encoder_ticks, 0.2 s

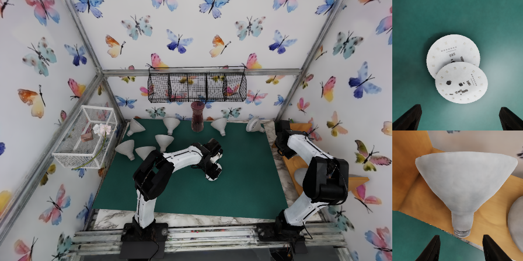R joints -4 98 72 -45 35 56, 363 -429 141, 23 -58 -78, -92 -39 1, 52. L joints -45 110 77 -41 7 -2, 283 0 68, 12 -28 -95, -71 -69 11, 92. Camera -149 81 885, 66 0 -75, 0 -100 1
2003,3160,2867,1539,2447,2680,52,1536,3298,2923,1583,2127,2028,92

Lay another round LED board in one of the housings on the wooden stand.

2003,3150,2863,1540,2461,2689,52,1536,3298,2923,1583,2127,2028,92
